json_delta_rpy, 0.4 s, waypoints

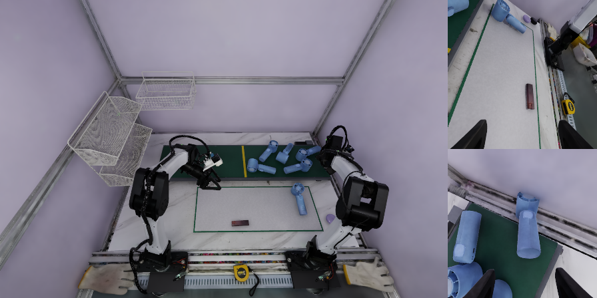R 410 -479 126, 42 -46 -78, -87 -46 -20, 63. L 280 79 158, -30 -84 -45, -83 0 56, 68. Camera -118 64 894, 63 -1 -78, -1 -100 1

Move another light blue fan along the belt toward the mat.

{"right": {"position": {"x": -1.2, "y": -6.3, "z": -6.0}, "rotation": {"roll": -0.5, "pitch": 0.6, "yaw": -1.6}, "grip": 0.69}, "left": {"grip": 0.73}}
